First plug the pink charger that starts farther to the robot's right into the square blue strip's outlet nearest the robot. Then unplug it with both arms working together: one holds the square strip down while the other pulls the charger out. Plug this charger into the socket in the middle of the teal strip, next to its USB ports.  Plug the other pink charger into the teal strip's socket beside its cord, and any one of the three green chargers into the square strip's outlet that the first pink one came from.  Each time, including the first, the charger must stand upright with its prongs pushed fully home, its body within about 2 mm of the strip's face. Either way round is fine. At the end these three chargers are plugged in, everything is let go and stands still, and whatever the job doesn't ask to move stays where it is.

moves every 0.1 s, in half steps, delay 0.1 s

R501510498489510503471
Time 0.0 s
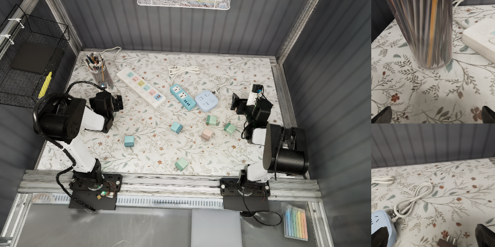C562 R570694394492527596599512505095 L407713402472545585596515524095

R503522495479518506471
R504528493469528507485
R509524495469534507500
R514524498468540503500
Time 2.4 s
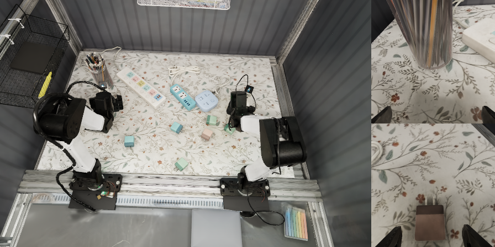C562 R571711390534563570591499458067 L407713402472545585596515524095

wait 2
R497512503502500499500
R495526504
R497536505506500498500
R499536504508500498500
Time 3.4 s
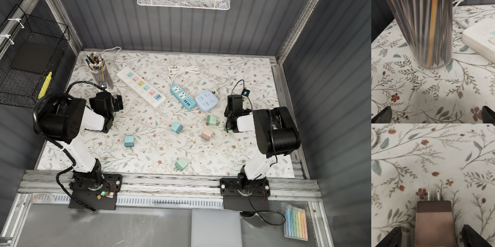C562 R570718391534562571591498458067 L407713402472545585596515524095

R503520495
R504522493
R503516491
R503508491
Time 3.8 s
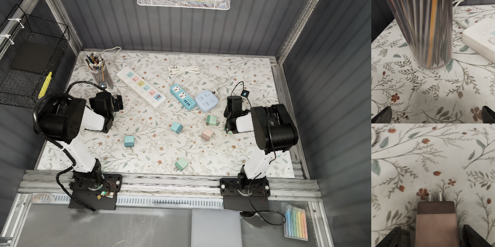C562 R570721392534562571591499458067 L407713402472545585596515524095

R503504491
R503502491502500499462
R503500491502500499462
R503500491501500498480
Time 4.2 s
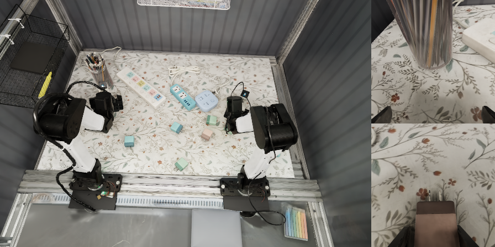C562 R570721392534561571591499458040 L407713402472545585596515524095

R503500491499500498490
R503500491499500498490
R502500491500500500490
R502500491
R502500491
R502502491
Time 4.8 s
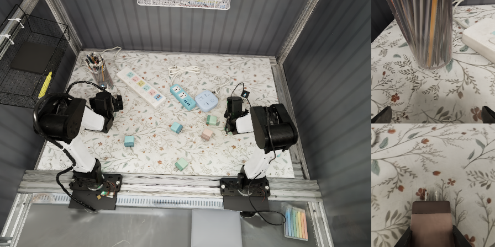C562 R570721391534561572590499457040 L407713402472545585596515524095

R502502493
R501502496
hold
hold
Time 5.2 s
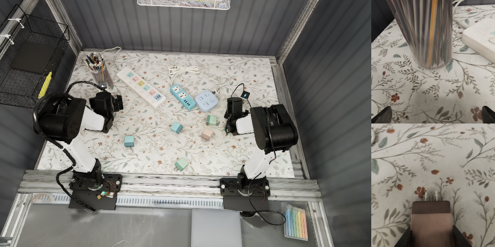C562 R570721391534561572590499457040 L407713402472545585596515524095

hold
R492482500494494493490
R484464501490490486490
R476456505481480479490
R475452514479474471490
R476460518475470466490
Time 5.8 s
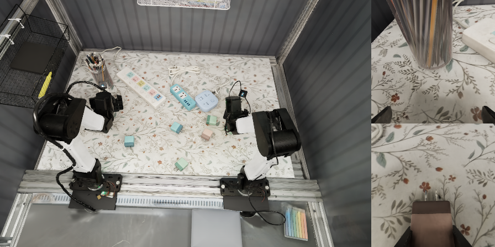C562 R567716390533563570593490465040 L407713402472545585596515524095

R476470511472468462490
R475472507470466461490
R476468509471466461490
R476464511473464460490
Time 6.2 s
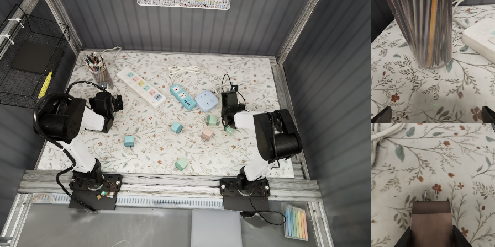C562 R563714390533568565594470484040 L407713402472545585596515524095

R476464511474464462490
R476466511472464462490
R476466511472464462490
R474468512472462462490
